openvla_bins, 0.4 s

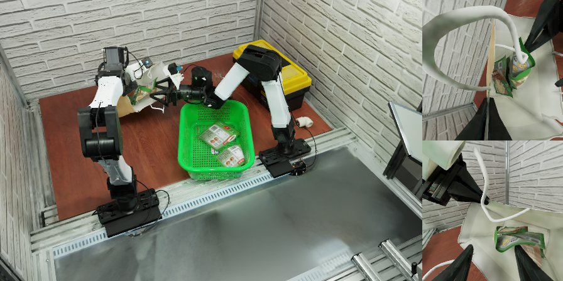R -211 -191 1350, -100 -7 4, 8 -67 74, 65. L -305 -223 1299, -5 -17 98, 54 82 17, 2. Camera 1025, 0 -70 -71

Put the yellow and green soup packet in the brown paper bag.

167 135 128 129 137 126 248 127 129 128 127 128 130 0
